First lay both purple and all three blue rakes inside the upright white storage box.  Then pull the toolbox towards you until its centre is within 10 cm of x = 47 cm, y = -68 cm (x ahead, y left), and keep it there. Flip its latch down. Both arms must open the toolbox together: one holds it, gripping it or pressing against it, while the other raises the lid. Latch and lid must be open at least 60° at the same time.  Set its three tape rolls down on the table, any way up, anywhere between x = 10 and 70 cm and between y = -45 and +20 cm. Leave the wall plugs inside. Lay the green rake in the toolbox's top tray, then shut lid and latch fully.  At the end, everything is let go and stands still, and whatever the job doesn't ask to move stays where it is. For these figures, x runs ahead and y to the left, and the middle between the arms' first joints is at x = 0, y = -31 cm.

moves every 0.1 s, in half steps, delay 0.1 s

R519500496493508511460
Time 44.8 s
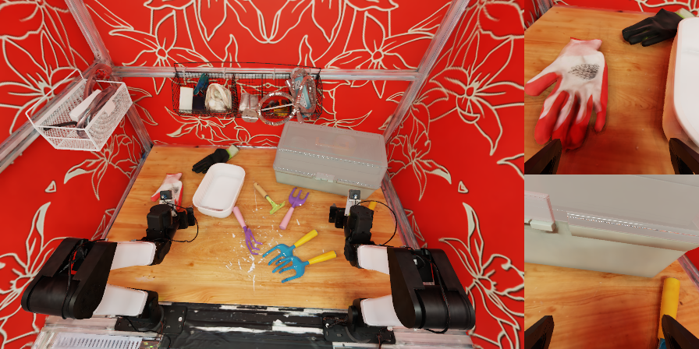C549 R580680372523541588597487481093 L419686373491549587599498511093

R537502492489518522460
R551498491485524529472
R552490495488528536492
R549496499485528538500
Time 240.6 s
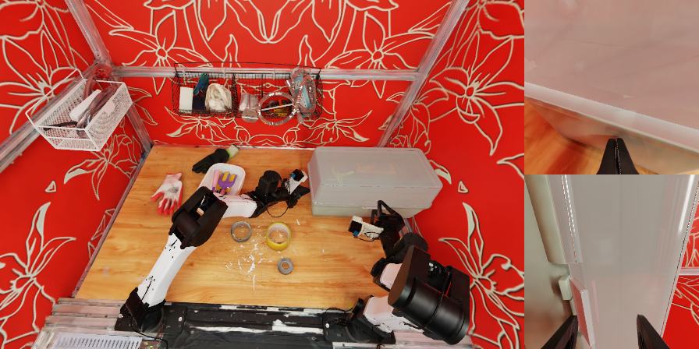C549 R597662361502502600502400502050 L546678389592523531532500405000

R503500503 L511508488
R503506503 L511508488
R502514500 L511508488
R500526498490500506500 L511508488
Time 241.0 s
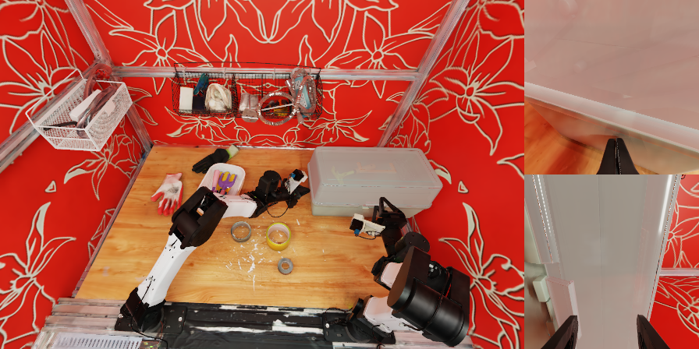C549 R598657362501496600497400496050 L546678389592523531532500405000

R499542496486502509500 L511508488
R499542496486500509500 L511508488
R500500500500500500500 L500500500500500500500
R500500500
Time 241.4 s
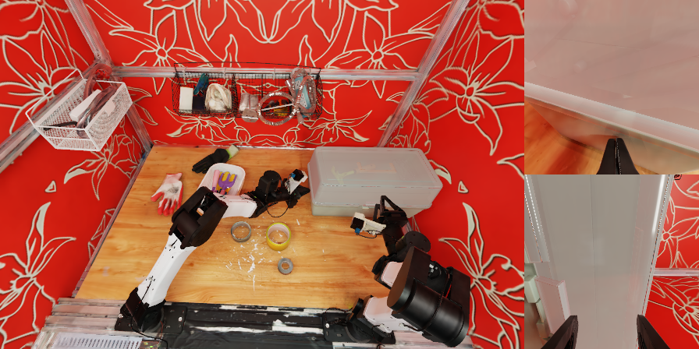C549 R598656362501496600497400496050 L546678389592523531532500405000

hold
hold
hold
hold
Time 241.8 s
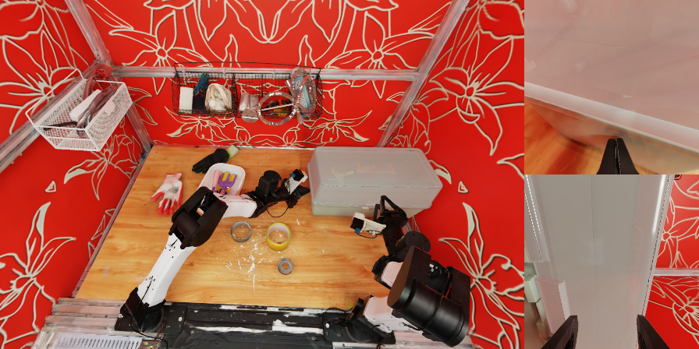C549 R598656362501495600497400495050 L546678389592523531532500405000

hold
hold
hold
hold
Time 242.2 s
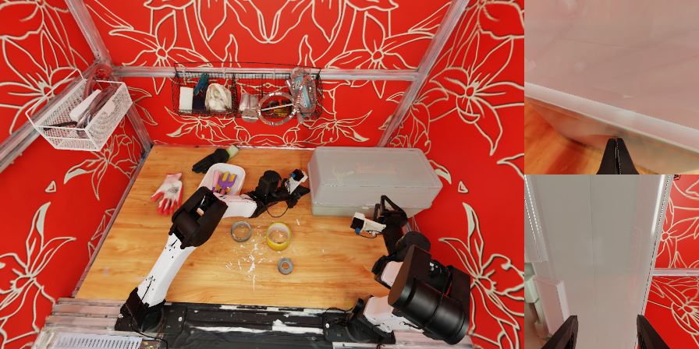C549 R598656362501495600496400495050 L546678389592523531532500405000

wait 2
R499496494 L505500495
R498490489 L508500492
R498490473 L508500492
R496494462 L508500492
R496522470488498506460 L506500491
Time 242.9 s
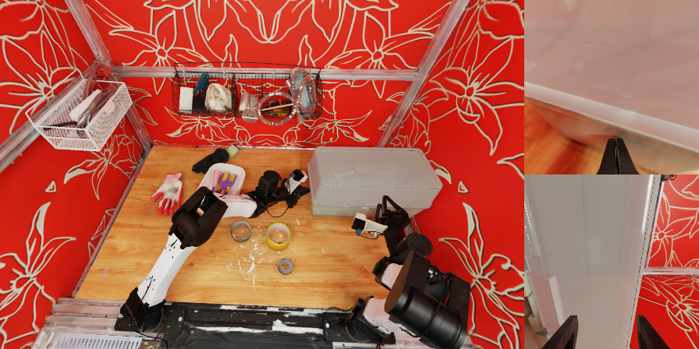C549 R598654360502493600495400493050 L546678389592523531532500405000

R493544486480498508460 L506500491
R493560496475496509474 L506500491
R493566496474498508495 L506500491
R495552497480498506500 L506500491
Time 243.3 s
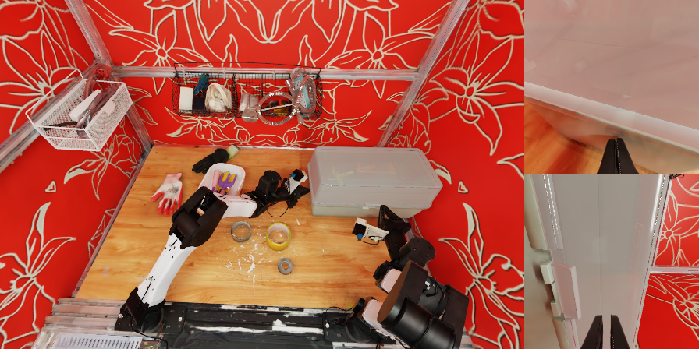C549 R598657357503498600497400499006 L546678389592523531532500405000

R494548499480500506500 L506500491
R496546499483500504500 L506500491
R496544499483500504500 L506500491
R498536500485500503500 L506500491
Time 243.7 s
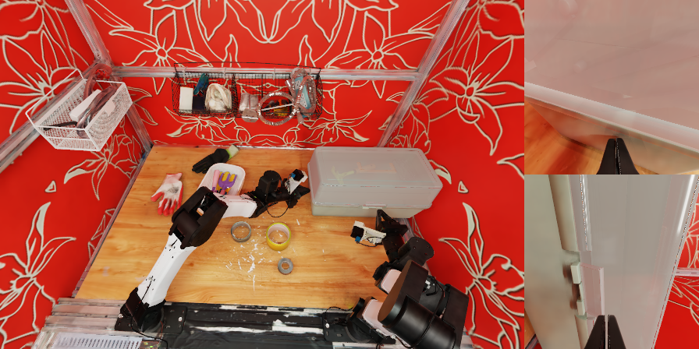C549 R598664357502508600499400508002 L546678389592523531532500405000

R499526506489500504500 L506500491
R499516512493500503500 L506500491
R499510514 L506500491
R502500519 L506500491
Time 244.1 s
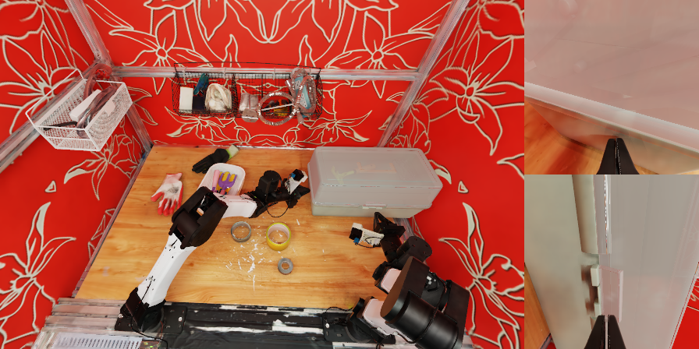C549 R597668357501513599501401513002 L546678389592523531532500405000

R505490522 L506500491
R505486524 L506500491
R506482518 L506500491
R505484513 L506500491
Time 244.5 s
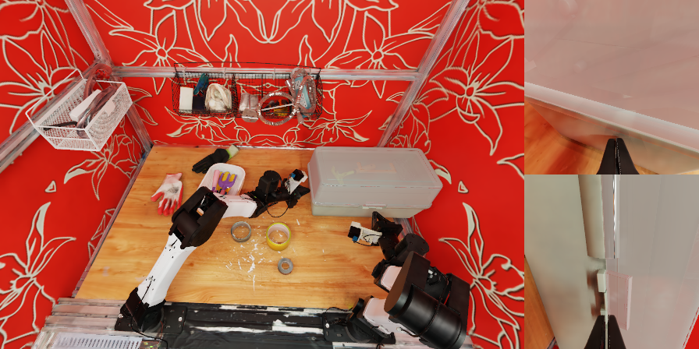C549 R597669359501515599502401515002 L546678389592523531532500405000

R506484510 L506500491
R506484510 L508500492
R506486510 L506500491
R504486509 L506500491
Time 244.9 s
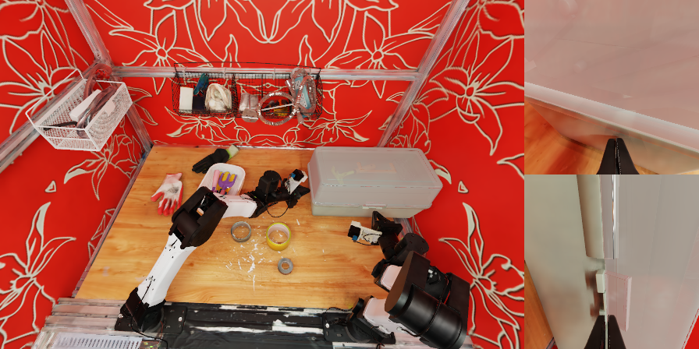C549 R597669359502515599502401514002 L546678389592523531532500405000

R505488507 L506500491
R501494504 L506500491
R502496502 L506500491
L508500492
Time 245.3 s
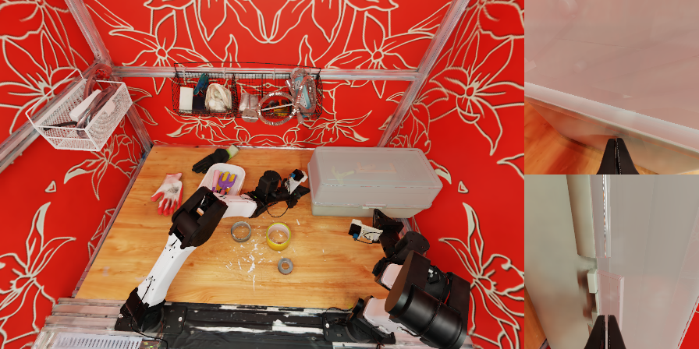C549 R598668360502513599501401513002 L546678389592523531532500405000

L508500492
L506500491
L506500491
L508500492
R499500506 L508500492
R499500512 L506500491
R500500516 L506500491
R502500517 L506500491
R503498515 L506500491
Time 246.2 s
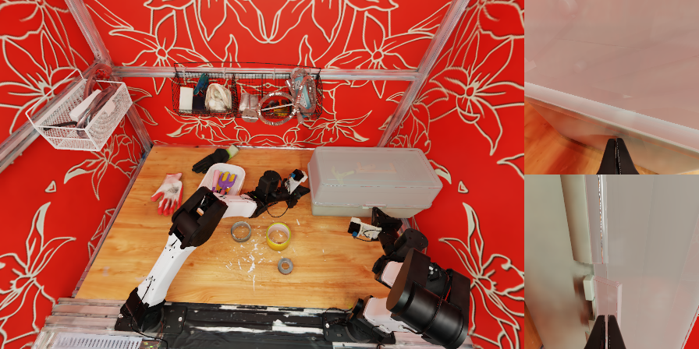C549 R597668362501513599501401513002 L546678389592523531532500405000

R502496517 L506500491
R503492521502502498500 L506500491
R503490523 L506500491
R504486519 L508500492
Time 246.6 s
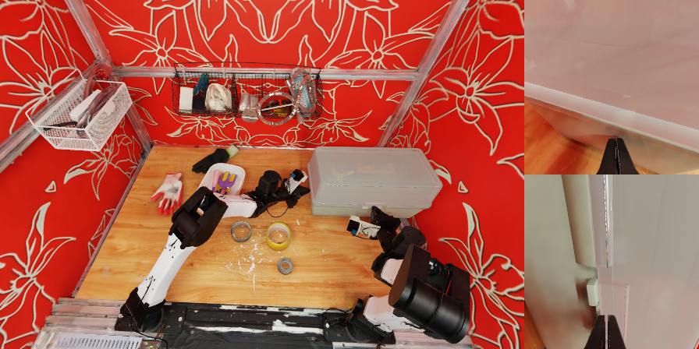C549 R597669364502515599502401515002 L546678389592523531532500405000

R503488513 L506500491
R502486511 L506500491
R502486509 L506500491
R502488509 L506500493
R500488508 L506500493
R502488509 L506500491
R500488508 L506500491
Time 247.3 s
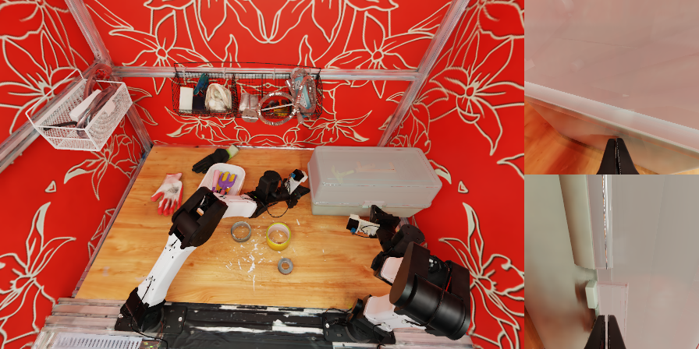C549 R598669365502515599502401515002 L546678389592523532533500405000

R501488506 L506500491
R501488504 L506500491
R501488504 L506500491
R501488504 L506500493
R501488504 L506500491
R501488504 L506500491
R501488504 L506500493
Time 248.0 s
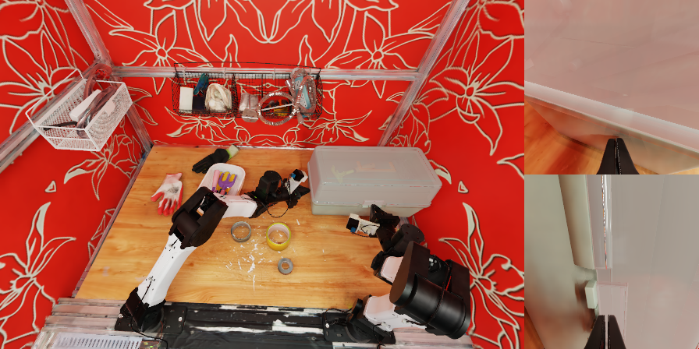C549 R598669365502515599502401515002 L546678389592523532533500406000

R502490502 L506500491
R502492500 L506500491
R502494500 L506498491
R502494500 L506500491
R502494500 L506500491
R502494500 L506500491
R502494500 L506500491
R502494500 L506500491
R502494500 L506500491
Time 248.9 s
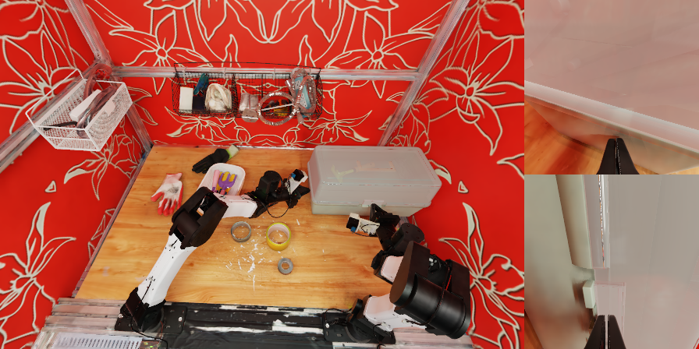C549 R598668366502514599501401514002 L546678389592523532533500406000

R502496500 L506500491
L506500491
L506498491
L506500491
R500500471496502501540 L498498498
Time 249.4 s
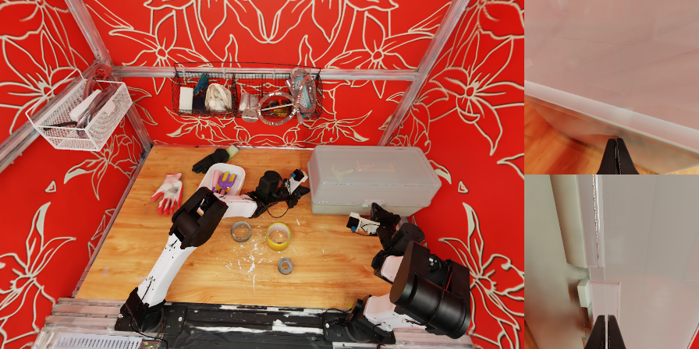C549 R598667366503513599501401513002 L546678389592523533534500406000

R498500444494502501540 L493500505500500500500
R495498421489502502529 L487498511500498498500
R487532405475500509508 L482498518
R477576427465496517505 L470496526500494500500
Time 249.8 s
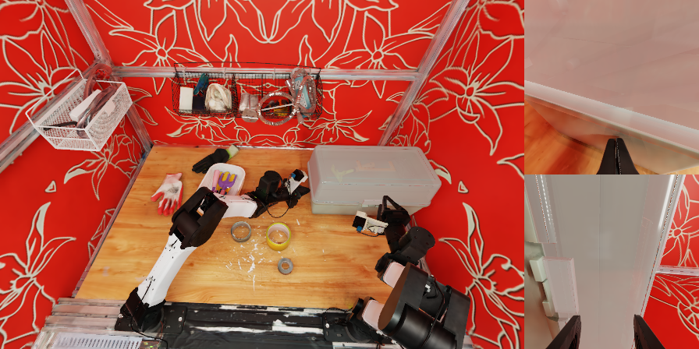C549 R600654360507503600493400503047 L546678389592523533534500406000

R473600455462494522500 L456492533500492500500
R472614477463492527500 L440488540500490500500
R476608480466494525500 L424484546500486500500
R478590481473496521500 L410480554500482500540
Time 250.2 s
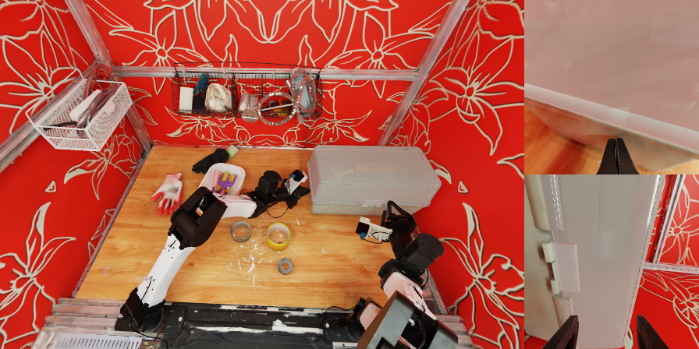C549 R600655355507507599493401507049 L545677388593522530531499405000

R480580481475496519500 L400486562500478502540
R481566483480496516500 L402496562499478504535
R488544489487498511500 L407504559497478505511
R493524494492498506500 L411518558494476507506
